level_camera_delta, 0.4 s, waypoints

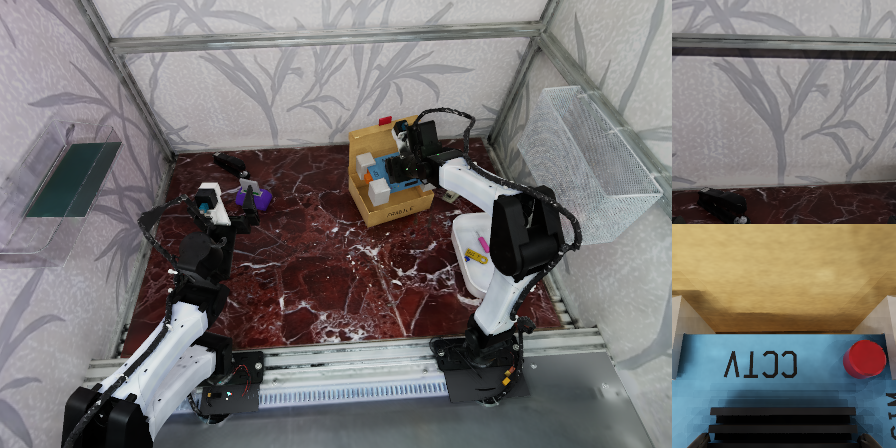R 166 711 687, -21 69 69, 95 -4 32, 64. L -242 581 490, 2 -15 99, 100 -1 -2, 89. Camera 872, -1 82 57, 100 2 0

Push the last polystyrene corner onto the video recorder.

R492517502495497502458 L500500500501500500501
